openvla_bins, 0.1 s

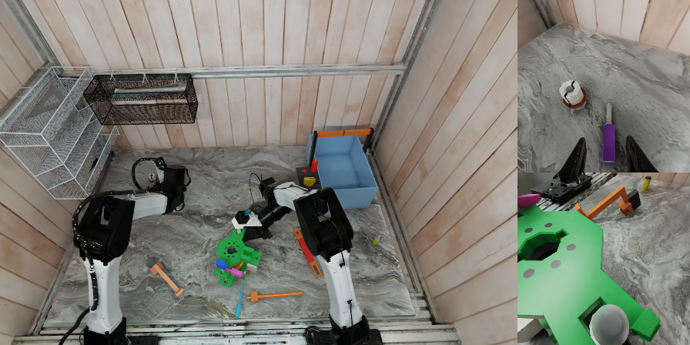R -59 215 913, -76 64 13, -47 -67 57, 12. L -352 35 1082, -43 -24 87, 87 -38 32, 36. Camera 903, -3 -63 -78

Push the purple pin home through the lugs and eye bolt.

128 128 128 128 128 128 0 129 131 131 127 131 129 102
